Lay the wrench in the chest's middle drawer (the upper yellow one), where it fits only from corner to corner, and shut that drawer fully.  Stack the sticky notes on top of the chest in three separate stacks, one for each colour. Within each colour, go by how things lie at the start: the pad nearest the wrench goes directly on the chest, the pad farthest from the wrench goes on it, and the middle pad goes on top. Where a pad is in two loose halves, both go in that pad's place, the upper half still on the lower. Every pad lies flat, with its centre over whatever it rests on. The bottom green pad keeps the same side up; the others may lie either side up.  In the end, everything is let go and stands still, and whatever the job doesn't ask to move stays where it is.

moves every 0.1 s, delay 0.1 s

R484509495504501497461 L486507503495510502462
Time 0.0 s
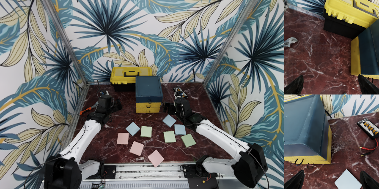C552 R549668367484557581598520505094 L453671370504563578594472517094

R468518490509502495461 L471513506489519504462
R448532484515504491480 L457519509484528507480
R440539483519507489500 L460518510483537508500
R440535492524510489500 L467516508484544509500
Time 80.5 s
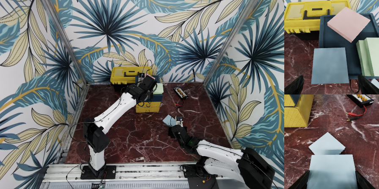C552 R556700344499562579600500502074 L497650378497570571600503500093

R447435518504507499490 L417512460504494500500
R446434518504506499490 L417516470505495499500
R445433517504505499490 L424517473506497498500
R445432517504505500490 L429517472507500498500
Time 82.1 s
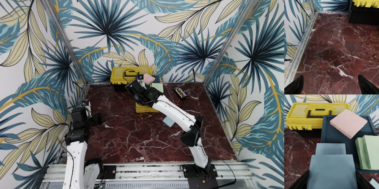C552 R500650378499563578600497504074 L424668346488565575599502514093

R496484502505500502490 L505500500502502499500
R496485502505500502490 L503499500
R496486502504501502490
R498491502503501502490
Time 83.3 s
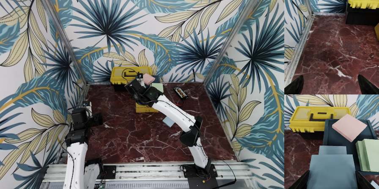C552 R498647379497560580600498504074 L425668346490564576599500513093

R501497500
R501498500
R501498500
R501498500
R501498500
R501498499
R501498499
R501498499
hold
R500500514502501501490
R500502529503501502490
R499512534502501501490
R497526535
R494538523498499497490
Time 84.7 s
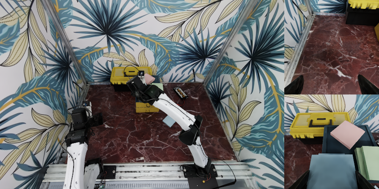C552 R500645386498557582600501501074 L425668346490564576599500513093

R491543512497497497490
R490533506497497498490
R491518504498497500490
R493503503500497501521
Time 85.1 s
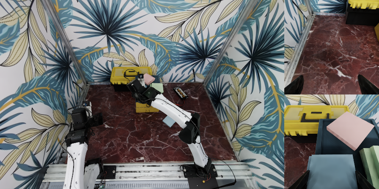C552 R500656389500559581600498501074 L425668346490564576599500513093

R495504502499498500521
R495504502499498500515
R496505502
R496505502
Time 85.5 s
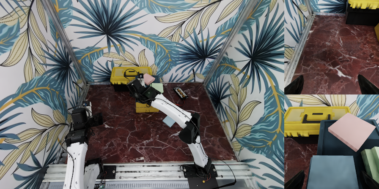C552 R499655389499559581600499502094 L425668346490564576599500513093

R497504502
R498505502
R498506501
R499501498
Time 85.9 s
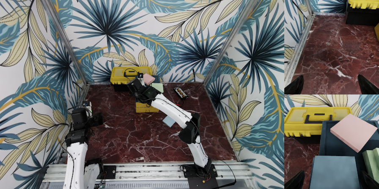C552 R498655389498559581600500503094 L425668346490564576599500513093

R499494496
R502486491
R503481486
R504479470
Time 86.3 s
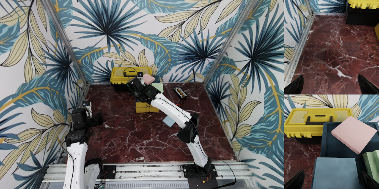C552 R498651389497559581600500503094 L425668346490564576599500513093

R505477456
R518485452499500498500 L525507502499505500500
R534485454500500500500 L550515504498511500500
R552487463502501502500 L572521506498515500500
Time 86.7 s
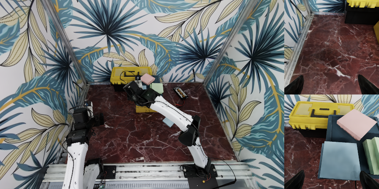C552 R499654375498564577599493509094 L434671346497566575600501503093

R554486473505501506500 L574520508499513500500
R558497476505499507500 L572517512501509500500
R561507476504497506500 L572518516501508500500
R564513472503495506500 L573517517503508499500
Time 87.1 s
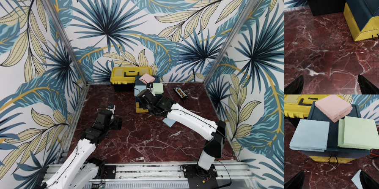C552 R519656365497564577599494509094 L463680346514571569598502479093

R564512470503493507500 L575514518504509498500
R565513468503492507500 L578509519505510497500
R565515468503492506500 L582505522505511495500
R563518467503491504500 L587501524506512494500
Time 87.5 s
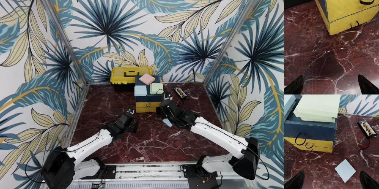C552 R544664354492564576599497513094 L488693347521576561592504462093

R561521467502490503500 L590500524506513493500
R554522469501489502500 L592503522505514494500
R548522470500489501500 L593506520504516495500
R536521474500488500500 L594507517502517495500
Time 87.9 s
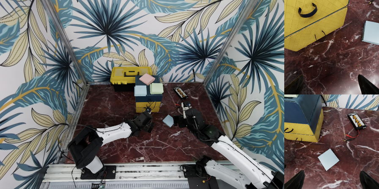C552 R567670345488562577599500515094 L515700352532576557585503448093

R529522475498488500500 L594510515502519496500
R513518481498488499500 L588510513501519497500
R500512486498489500500 L582512510501519499500
R491510491498491500500 L553506506501513499500
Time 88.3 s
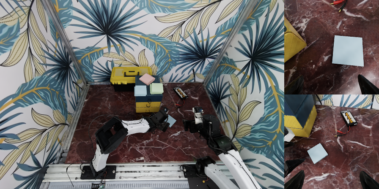C552 R577672341486561578598499518094 L541705356542575551576501435093

R493509493498494501500 L527501502501508500500
R496508494498497500500 L506499500500504501500
R497508494 L503498502
R498506495 L503497502
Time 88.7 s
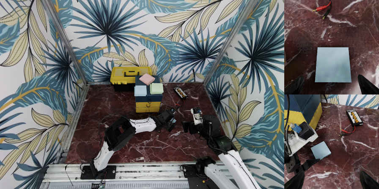C552 R575674340482563576597500524094 L550707356547575547571500430093

R499503497 L503497503
L503497503
L501499502
L500502501
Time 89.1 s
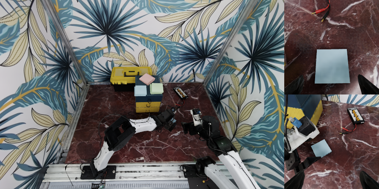C552 R575675339481563575597500524094 L551705357548574547570501429093

L499504500
L499503500
L500501500
hold
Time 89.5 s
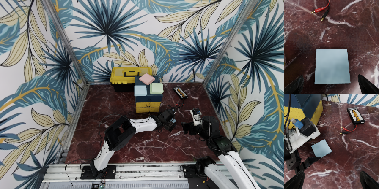C552 R575675339481563575597500525094 L551706357547575547570501428093

hold
R515495503501507500500 L508511506
R530491506501514500500 L515523511500498500500
R549485510501523500500 L515531511
R559478512501528500500 L510532508
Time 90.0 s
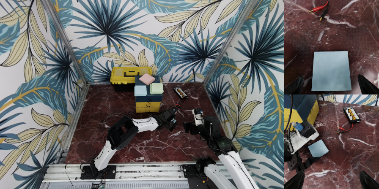C552 R582675340490564577599500514094 L554713359546576546570502428093

R555474513502526500500 L505518506
R547476512501523500500 L503510505
R529485507501514501500 L500510502501499500473
R516489504501508501500 L498510501500499501473
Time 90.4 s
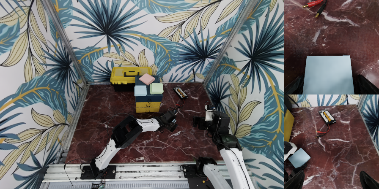C552 R597669343508563577599500489094 L556715360548574548570500429081

R507491502501504500500 L497510500500499501485
R504491502502503500500 L496510499499499501492
R504491503502503500500 L496510499499499501492
R505491503502503500500 L497510499499499501492
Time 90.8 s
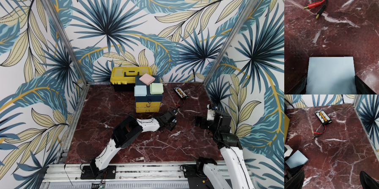C552 R598669343510564576599500488094 L556715360548574548570501429075

R504491503 L496510499
R503494502 L496510499
R502498501 L494493498
L492476498499498502490
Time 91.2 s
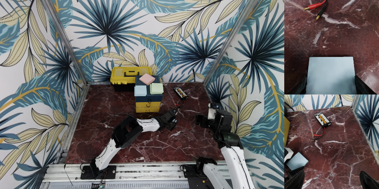C552 R598667344511562577599500486094 L557715361548573548570501429075

L479450497498492502490
L465424497498485502490
L456399499500479500490
L454380502503476497490
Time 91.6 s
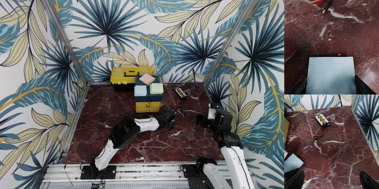C552 R598667344511563577599500486094 L549707359539578549576502435075

L454376503505475496490
L450382502504474497490
L445391499502473499490
L440397497501473500490
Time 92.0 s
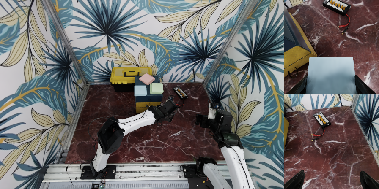C552 R598667344511563577599500486094 L540675361530575559589501454075

L429406504501472501490
L418414511501471502490
L407434526501471502490
L404452536500471503490
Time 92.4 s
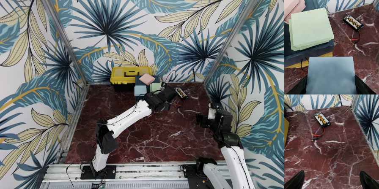C552 R598667344511563577599500486094 L523648367515573567598499479075

L417475534499476504490
L433483528499482504490
L461488511500490503490
L480486500501495501490
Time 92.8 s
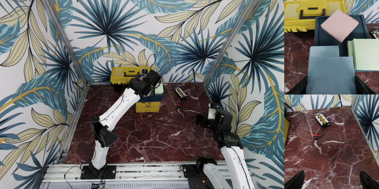C552 R598667344511563577599500486094 L500646381497575566600503502075

L492483493
L493481493503499499490
L494481494503499499490
L494481494504499499490
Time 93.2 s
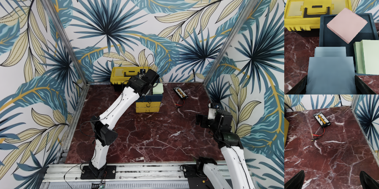C552 R598667344511563577599500486094 L500646380496576565600504502075

L495482495504499499490
L495487496
L495488496
L495488497502499498490
